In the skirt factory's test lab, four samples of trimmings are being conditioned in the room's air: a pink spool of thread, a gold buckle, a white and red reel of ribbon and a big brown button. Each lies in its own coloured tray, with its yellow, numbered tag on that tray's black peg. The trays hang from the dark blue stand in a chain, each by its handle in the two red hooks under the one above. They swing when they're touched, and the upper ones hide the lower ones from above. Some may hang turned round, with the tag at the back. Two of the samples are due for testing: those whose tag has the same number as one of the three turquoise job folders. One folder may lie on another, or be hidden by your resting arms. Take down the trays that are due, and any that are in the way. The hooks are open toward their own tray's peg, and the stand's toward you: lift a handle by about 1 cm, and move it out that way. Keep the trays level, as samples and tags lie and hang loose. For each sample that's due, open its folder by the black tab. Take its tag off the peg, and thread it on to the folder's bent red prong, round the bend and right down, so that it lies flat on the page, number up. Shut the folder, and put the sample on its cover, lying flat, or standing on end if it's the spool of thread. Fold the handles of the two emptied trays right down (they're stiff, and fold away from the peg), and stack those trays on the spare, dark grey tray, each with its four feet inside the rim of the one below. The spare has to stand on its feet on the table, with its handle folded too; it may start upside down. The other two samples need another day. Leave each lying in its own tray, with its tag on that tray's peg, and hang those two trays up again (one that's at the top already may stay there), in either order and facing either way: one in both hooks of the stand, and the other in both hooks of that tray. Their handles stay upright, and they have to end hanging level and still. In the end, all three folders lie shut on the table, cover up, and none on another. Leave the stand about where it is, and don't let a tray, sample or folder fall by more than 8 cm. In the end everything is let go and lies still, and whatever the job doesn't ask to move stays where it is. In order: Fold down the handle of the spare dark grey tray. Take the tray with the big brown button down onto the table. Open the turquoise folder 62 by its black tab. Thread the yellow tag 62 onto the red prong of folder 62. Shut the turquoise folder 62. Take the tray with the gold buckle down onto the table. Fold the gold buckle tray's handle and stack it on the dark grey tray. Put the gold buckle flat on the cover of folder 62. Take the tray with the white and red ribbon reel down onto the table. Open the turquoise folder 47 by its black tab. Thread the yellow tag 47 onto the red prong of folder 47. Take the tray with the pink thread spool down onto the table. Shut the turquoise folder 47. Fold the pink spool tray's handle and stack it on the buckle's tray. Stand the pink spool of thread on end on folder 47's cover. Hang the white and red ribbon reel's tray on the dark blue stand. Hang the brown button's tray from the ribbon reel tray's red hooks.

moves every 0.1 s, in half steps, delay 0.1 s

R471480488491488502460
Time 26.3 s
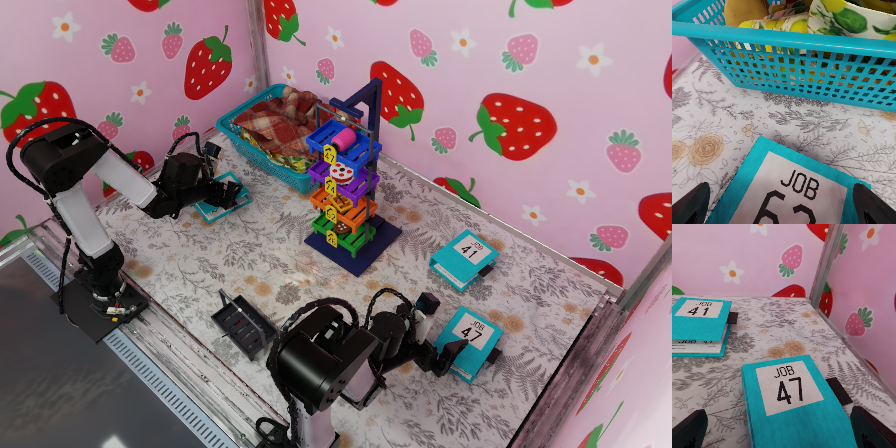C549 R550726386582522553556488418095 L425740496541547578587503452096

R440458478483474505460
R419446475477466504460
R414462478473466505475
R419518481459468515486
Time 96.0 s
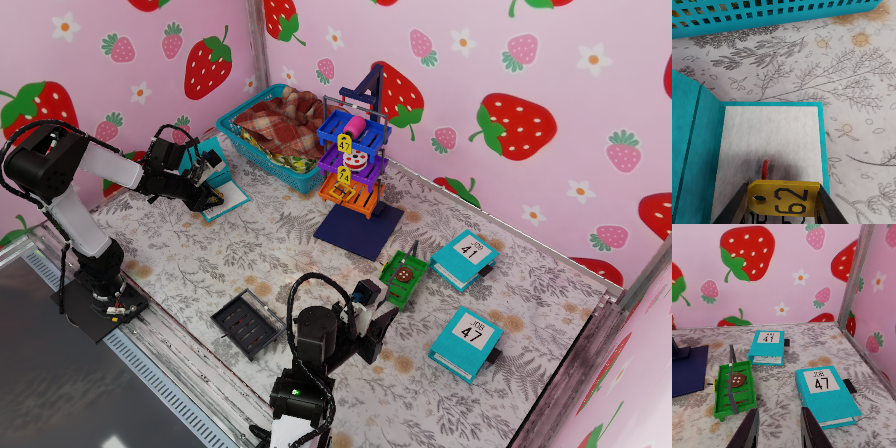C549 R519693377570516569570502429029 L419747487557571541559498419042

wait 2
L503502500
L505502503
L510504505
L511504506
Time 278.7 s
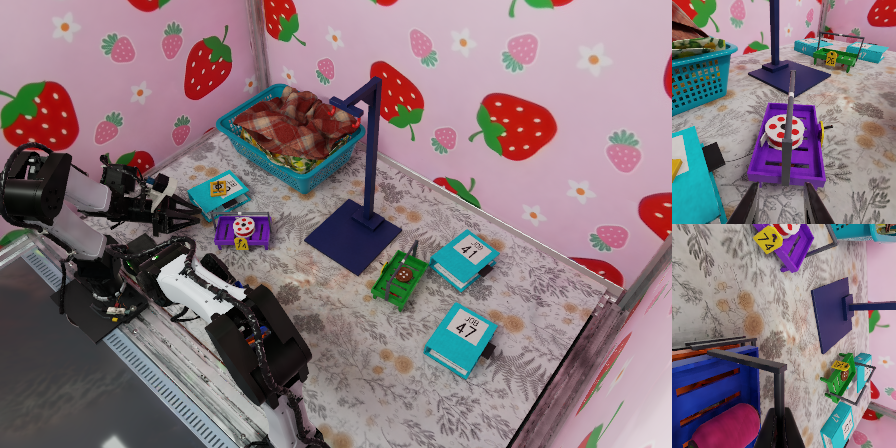C549 R442714404531577556569441542006 L414733459598520503504498400030

R500534500463490549495
R499534499464490550495
R495532497464488550495
R495530497464488550495
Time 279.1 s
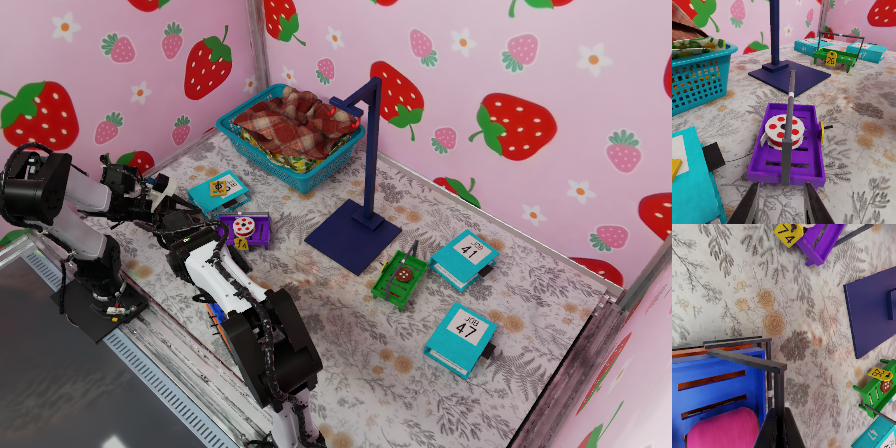C549 R445716406513589543580465548006 L414733459598520503504498400030

R495530497464488550495
R495530497464488550495
R492532497466488549495
R489532496466486549495
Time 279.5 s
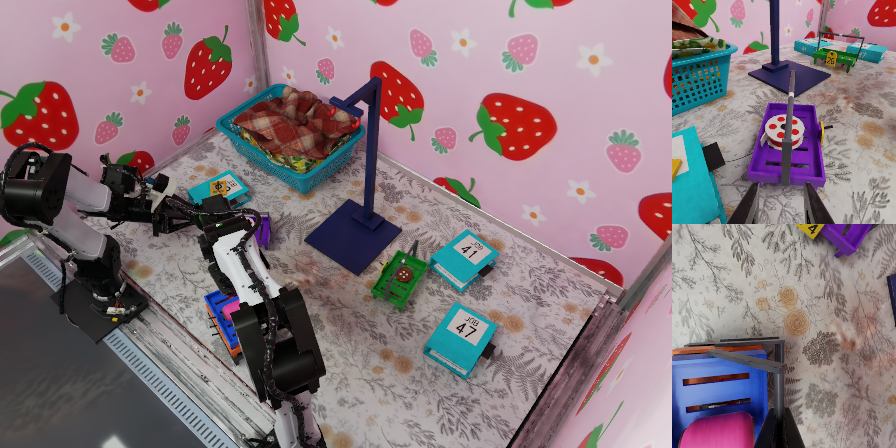C549 R448719408491595529586493551006 L414733459598520503504498400030

R488532495466486549495
R490532495467488550495
R490530495467490550495
R490530495469490549495
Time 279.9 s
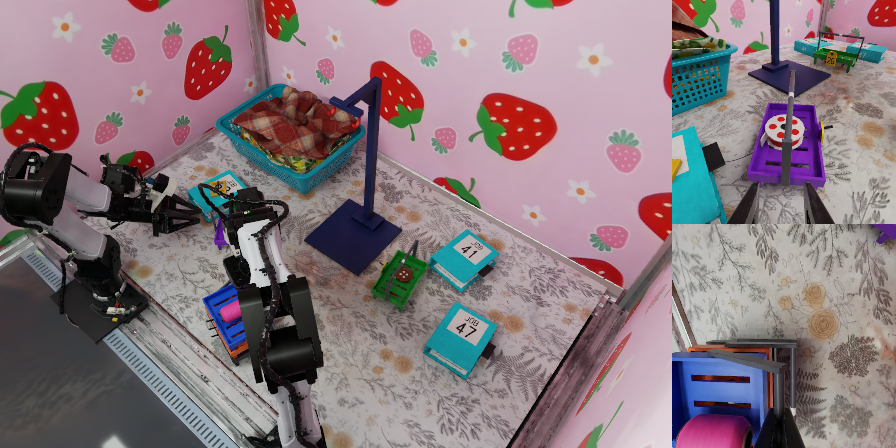C549 R449722409471594516584517551005 L414733459598520503504498400030

R488528492469490549495
R488528492473490545495
R488524492478490538495
R486522491480490534495
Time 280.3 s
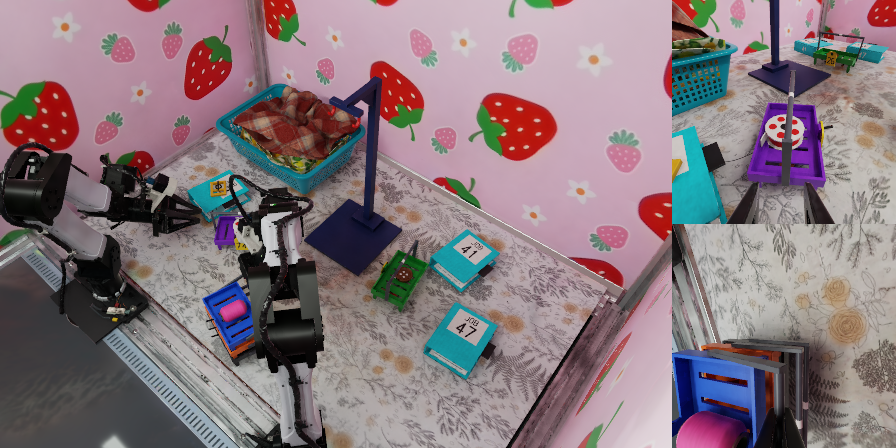C549 R450726409452588503578541547005 L414733459598520503504498400030

R486520491480492534495
R488518492483494532495
R488514489487494525495
R489510491490494519495
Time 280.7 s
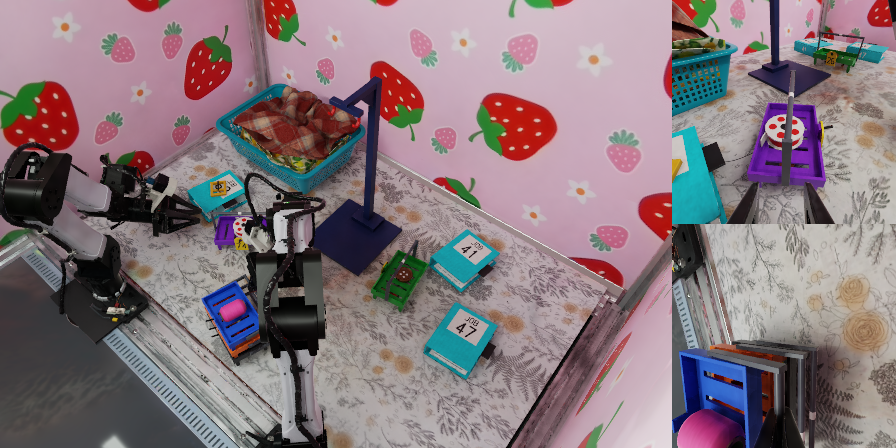C549 R450728410441580496571555544005 L414733459598520503504498400030

R492504491495496510495
R492498491498496504495
R492498491
R492498491
